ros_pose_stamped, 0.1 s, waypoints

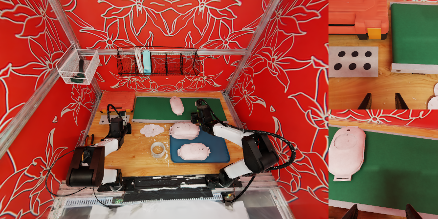R 398 -192 125, 81 4 -59, 9 -99 6, 59. L 354 289 78, 83 -3 -56, -2 -100 2, 31. Camera -150 61 856, 63 -4 -78, -3 -100 2
right_pose: {position: {x: 0.3975, y: -0.1922, z: 0.1247}, orientation: {x: 0.890, y: 0.051, z: 0.453, w: 0.005}}
right_gripper: {position: 0.0586}
left_pose: {position: {x: 0.3542, y: 0.2890, z: 0.0783}, orientation: {x: 0.883, y: -0.002, z: 0.469, w: 0.014}}
left_gripper: {position: 0.0313}

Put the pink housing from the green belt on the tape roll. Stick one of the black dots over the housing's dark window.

right_pose: {position: {x: 0.4106, y: -0.1490, z: 0.1238}, orientation: {x: 0.907, y: 0.057, z: 0.418, w: -0.010}}
right_gripper: {position: 0.0585}
left_pose: {position: {x: 0.3651, y: 0.2940, z: 0.0766}, orientation: {x: 0.910, y: -0.005, z: 0.415, w: 0.015}}
left_gripper: {position: 0.0310}
